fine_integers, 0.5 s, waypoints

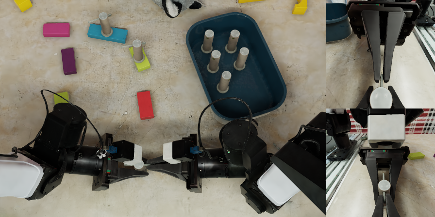R 185 21 62, 2 98 -21, 100 -2 0, 3. L 186 47 36, -3 -90 -43, -100 3 0, 20. Camera -2 0 853, 36 0 -93, 0 -100 0
18523,2099,6216,-13747,-13560,-11169,329,18605,4664,3630,15047,-15416,9465,1977

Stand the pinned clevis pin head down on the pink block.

18559,2762,6191,-13767,-13543,-11175,0,18601,4665,3630,15047,-15415,9463,0
